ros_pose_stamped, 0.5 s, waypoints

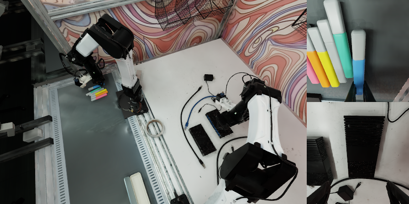R 331 -24 89, -2 -2 -100, 100 0 -2, 89. L -162 473 20, 2 -3 -100, -9 100 -3, 11. Camera -62 -102 710, 18 44 -88, 92 -38 0
right_pose: {position: {x: 0.3314, y: -0.0243, z: 0.0895}, orientation: {x: 0.707, y: 0.707, z: -0.014, w: 0.002}}
right_gripper: {position: 0.0895}
left_pose: {position: {x: -0.1620, y: 0.4729, z: 0.0196}, orientation: {x: -0.044, y: 0.999, z: -0.016, w: 0.010}}
left_gripper: {position: 0.0111}

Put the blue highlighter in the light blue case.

right_pose: {position: {x: 0.3314, y: -0.0243, z: 0.0894}, orientation: {x: 0.707, y: 0.707, z: -0.013, w: 0.002}}
right_gripper: {position: 0.0899}
left_pose: {position: {x: -0.1390, y: 0.4722, z: 0.0616}, orientation: {x: 0.003, y: 1.000, z: -0.012, w: 0.010}}
left_gripper: {position: 0.0049}
